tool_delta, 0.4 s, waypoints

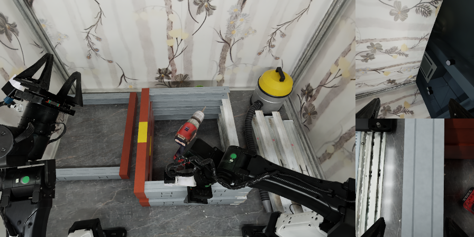R 23 698 209, -47 88 -6, -7 3 100, 73. L -253 319 354, 31 -40 86, -18 -91 -37, 84. Camera 876, -1 82 57, 100 1 0

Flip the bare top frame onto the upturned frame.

R506507506496502501460 L500500500500500500499
